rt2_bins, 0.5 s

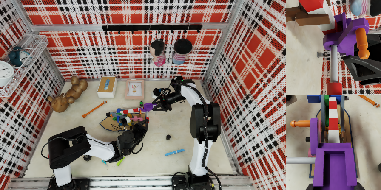R 373 -132 170, -4 83 -56, 100 5 1, 40. L 280 -84 152, 83 -54 -10, 1 -17 98, 15. Camera -133 -64 879, 64 0 -77, -1 -100 -1

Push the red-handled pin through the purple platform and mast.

0 129 128 128 128 128 128 255 132 128 128 128 128 128 255
